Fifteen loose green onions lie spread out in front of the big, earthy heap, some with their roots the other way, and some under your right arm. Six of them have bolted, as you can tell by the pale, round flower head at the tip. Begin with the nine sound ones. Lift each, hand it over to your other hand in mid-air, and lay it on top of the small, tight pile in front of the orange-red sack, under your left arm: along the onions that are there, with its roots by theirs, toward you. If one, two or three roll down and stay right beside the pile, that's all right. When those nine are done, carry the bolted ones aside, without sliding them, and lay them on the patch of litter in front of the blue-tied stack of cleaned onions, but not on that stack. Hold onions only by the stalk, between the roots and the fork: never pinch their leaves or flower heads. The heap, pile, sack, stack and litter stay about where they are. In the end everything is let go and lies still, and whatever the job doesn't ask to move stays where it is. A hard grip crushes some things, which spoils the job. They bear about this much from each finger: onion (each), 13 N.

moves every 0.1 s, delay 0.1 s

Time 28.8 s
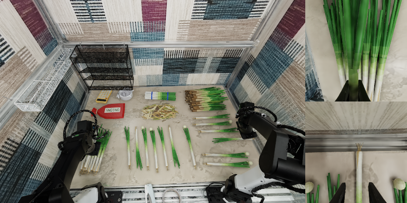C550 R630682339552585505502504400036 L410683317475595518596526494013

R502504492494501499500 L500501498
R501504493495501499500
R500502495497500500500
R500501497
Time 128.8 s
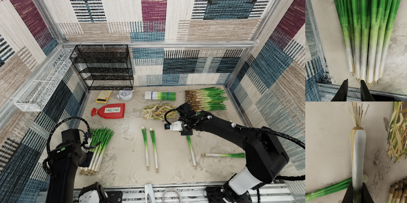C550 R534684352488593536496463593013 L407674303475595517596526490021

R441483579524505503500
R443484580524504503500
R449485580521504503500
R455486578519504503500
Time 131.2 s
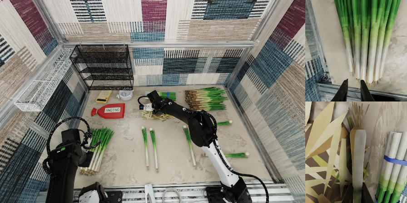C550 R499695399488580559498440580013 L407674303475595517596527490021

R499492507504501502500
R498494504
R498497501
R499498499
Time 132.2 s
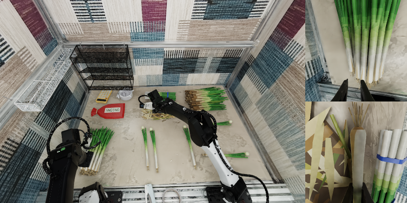C550 R499694402488577563500437577014 L407674303475595517596527490021

R500499499499499500506
hold
R501488495
R502478491
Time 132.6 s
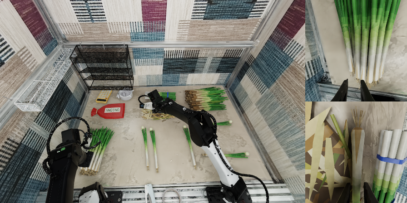C550 R499694402488577563500437577022 L407674303475595517596527490021

R507464481497505500500
R512449472496510500500
R525452454492521502500
R534464438488530503500
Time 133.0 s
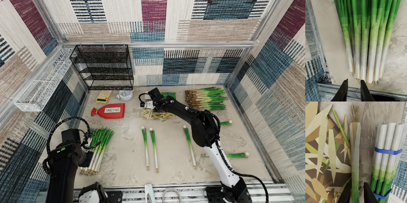C550 R502687399491579561504439579022 L407674303475595517596527490021

R544485424483536504515
R550500420481540504515
R555507419481543505508
R555505420482544507500
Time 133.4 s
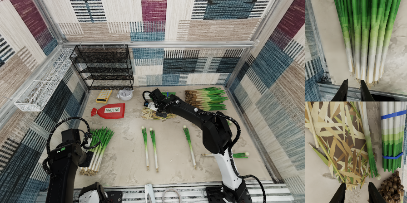C550 R512679378504587550531452582036 L407674303475595517596527490021

R553501421484545509500
R550497421486545512500
R547499421487544514500
R546501420488544515500
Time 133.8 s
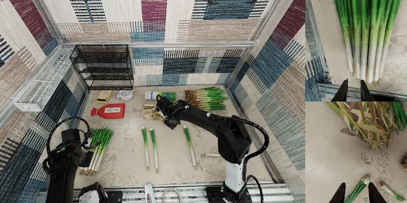C550 R528680355513594532566467567036 L407674303475595517596527490021

R543505424489543516500
R541509429491542516500
R536510437493538515500
R531511446495535514500
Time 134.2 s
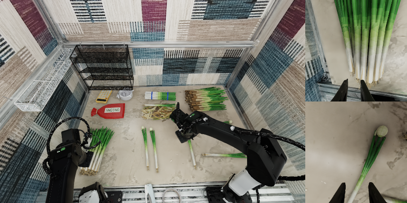C550 R541681331509598519591484539036 L407674303475595517596527490021

R523508458496529512500
R519508465497525511500
R511506478498517507500
R507505487498511504500
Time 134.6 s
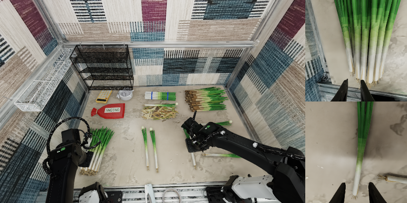C550 R549683318501599515599497514036 L407674303475595517596527490021

R502503494498506501500
R503504495498504500500
R504504494498503499500
R504504494498502499500
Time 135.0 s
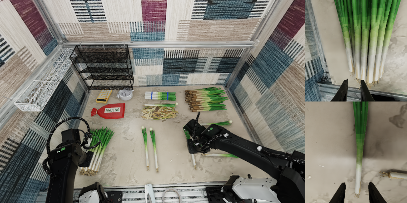C550 R549683317499599515600500508036 L407674303475595517596527490021

R504503494
R504502496
R503501497
R502500498
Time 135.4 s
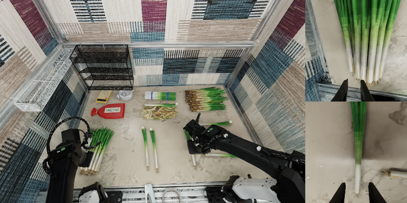C550 R549684316500599514600500506036 L407674303475595517596527490021

R502500498
R501499499
hold
hold
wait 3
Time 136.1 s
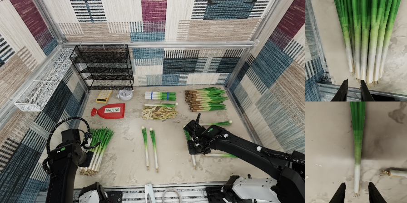C550 R550684316500599513600499506036 L407674303475595517596527490021

R500506503
R499512505
R499522506500501500500
R497531508
R496534509
R495531509
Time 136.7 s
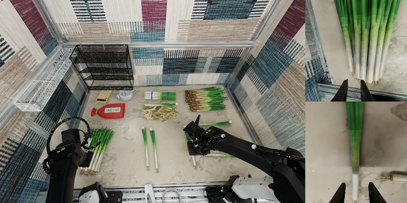C550 R551690316501599512600498505036 L407674303475595517596527490021

R494522509503499502500
R494517509503499502500
R495511508
R496508506
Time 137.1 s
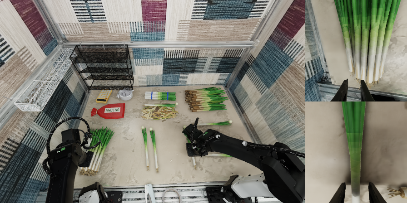C550 R550696317501599513600499504036 L407674303475595517596527490021

R497506504
R498505502
R499506502
R499506501
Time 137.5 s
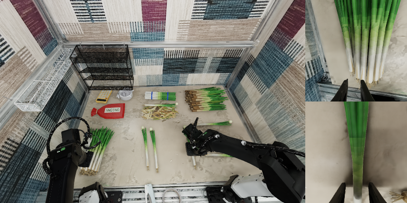C550 R550697318500599514600500504036 L407674303475595517596527490021

R500505501
R500503501
hold
hold
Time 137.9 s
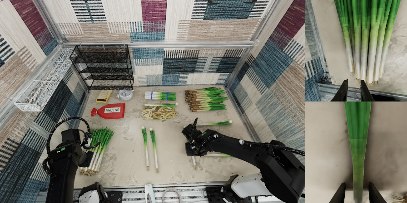C550 R550698318500599513600499505036 L407674303475595517596527490021

R500501501500500500486
R501501501500500500486
R503501500500500499481
R503501499499500499488
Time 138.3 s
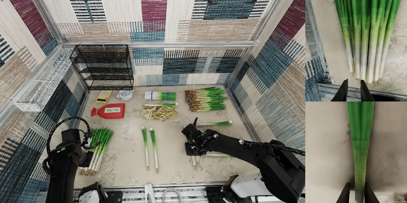C550 R549698319499599514600500505020 L407674303475595517596527490021

R503490498499500499493
R503478496
R500459501499498498500
R496440506501495498500
